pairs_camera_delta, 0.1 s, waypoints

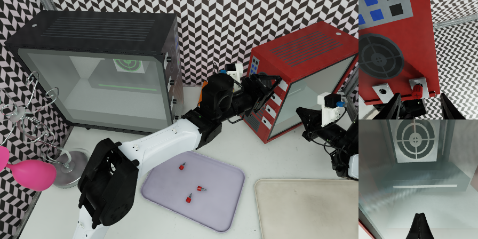R 386 -27 720, -45 -60 66, 89 -39 25, 0. L 251 -88 606, 90 -39 21, -1 -48 -88, 55. Camera 725, -8 -62 -78

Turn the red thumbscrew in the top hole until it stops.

R: rotation rx=+0.1 ry=-0.4 rz=-0.1 | L: position x=-3 y=-5 z=+2 rotation rx=-35.8 ry=+14.8 rz=-8.9 grip=-17
